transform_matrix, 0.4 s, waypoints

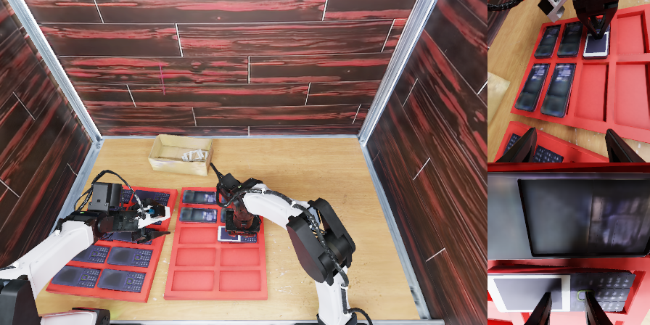R 280 -59 44, 0 11 -99, 0 -99 -11, 30. L 283 166 125, 32 -71 -63, -94 -17 -29, 65. Camera -109 -79 879, 63 1 -77, 0 -100 -1
right matrix: 1.000 -0.002 0.000 0.280 -0.002 -0.994 0.106 -0.059 -0.001 -0.106 -0.994 0.044; gripper: 0.030
left matrix: -0.103 -0.941 0.323 0.283 -0.686 -0.168 -0.708 0.166 0.720 -0.295 -0.628 0.125; gripper: 0.065

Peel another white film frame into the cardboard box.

right matrix: 1.000 -0.003 -0.008 0.281 -0.002 -0.994 0.105 -0.057 -0.009 -0.105 -0.994 0.042; gripper: 0.000
left matrix: -0.102 -0.941 0.321 0.283 -0.686 -0.167 -0.708 0.166 0.720 -0.293 -0.629 0.125; gripper: 0.064
